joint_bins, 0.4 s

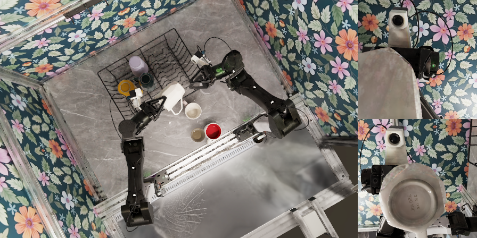R joints 8 85 48 38 -78 93, 318 -100 280, 8 100 -1, -5 0 -100, 91. L joints -20 78 54 25 54 -96, 312 38 324, 25 -97 -3, 10 0 100, 7. Camera 170 44 1216, 5 -2 -100, -48 -87 0

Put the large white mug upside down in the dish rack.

129 128 129 127 129 128 244 129 129 129 128 129 128 0
